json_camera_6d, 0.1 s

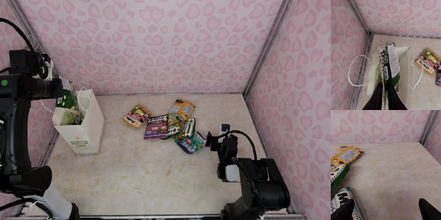R 267 121 924, 7 -52 85, 100 3 -6, 93. L -415 -77 707, -15 -6 99, 99 -8 14, 11. Camera 880, -1 -64 -77
{"right": {"position": [0.267, 0.121, 0.924], "rotation": [-0.005, -0.854, -0.521, 0.997, 0.034, -0.065], "gripper": 0.093}, "left": {"position": [-0.415, -0.077, 0.707], "rotation": [-0.066, -0.995, -0.071, 0.987, -0.076, 0.141], "gripper": 0.011}}

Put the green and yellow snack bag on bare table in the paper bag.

{"right": {"position": [0.267, 0.121, 0.924], "rotation": [-0.005, -0.853, -0.521, 0.997, 0.034, -0.065], "gripper": 0.093}, "left": {"position": [-0.412, -0.056, 0.754], "rotation": [-0.102, -0.992, 0.074, 0.992, -0.096, 0.083], "gripper": 0.008}}
